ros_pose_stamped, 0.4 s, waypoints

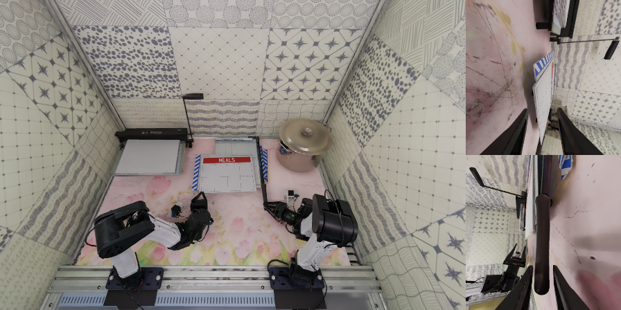R 273 -220 43, 56 79 -26, -1 -32 -95, 32. L 296 75 77, 96 -3 -28, 28 -2 96, 45. Camera -121 -52 888, 64 -1 -77, 0 -100 1
right_pose: {position: {x: 0.2734, y: -0.2200, z: 0.0431}, orientation: {x: -0.776, y: 0.172, z: -0.234, w: 0.559}}
right_gripper: {position: 0.0316}
left_pose: {position: {x: 0.2964, y: 0.0754, z: 0.0766}, orientation: {x: 0.577, y: 0.554, z: 0.422, w: 0.427}}
left_gripper: {position: 0.0455}

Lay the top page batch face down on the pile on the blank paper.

right_pose: {position: {x: 0.2732, y: -0.2199, z: 0.0429}, orientation: {x: -0.776, y: 0.172, z: -0.233, w: 0.560}}
right_gripper: {position: 0.0315}
left_pose: {position: {x: 0.3050, y: -0.0286, z: 0.0447}, orientation: {x: 0.537, y: 0.551, z: 0.462, w: 0.441}}
left_gripper: {position: 0.0462}
